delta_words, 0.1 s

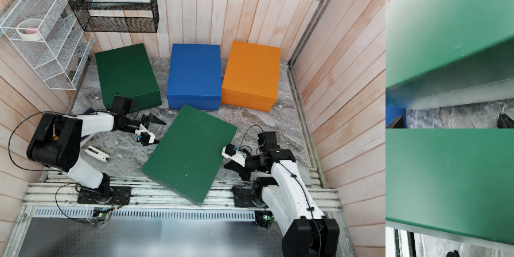R 138 794 275, -75 65 13, 28 14 95, 0. L -133 780 419, 91 42 -3, -33 66 -68, 78. Camera 860, 0 87 49, 100 0 0

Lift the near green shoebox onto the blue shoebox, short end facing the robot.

R down 5 tipaway 1 ccw 1 tipleft 1 L right 3 down 9 away 3 tipnear 1 open 1
